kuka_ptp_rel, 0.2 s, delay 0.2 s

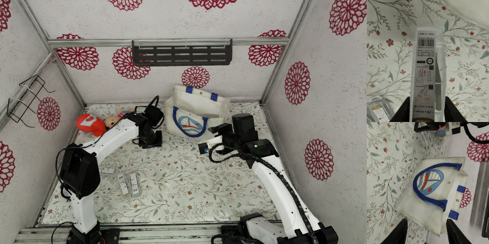R joints 12 65 64 -41 -20 -92, 308 -176 267, 63 48 -61, 61 19 77, 52. L joints -33 113 96 -60 0 -36, 363 72 121, 20 -12 -97, 3 -99 13, 40. Camera -128 -56 892, 63 -1 -77, -2 -100 -1

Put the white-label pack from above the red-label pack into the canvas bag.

R: PTP_REL {A1 2.96, A2 -1.51, A3 -4.13, A4 3.54, A5 -0.68, A6 -0.50}
R: GRIP(52.4)
L: PTP_REL {A1 0.94, A2 -1.73, A3 -2.98, A4 2.07, A5 10.63, A6 14.17}
L: GRIP(0.0)
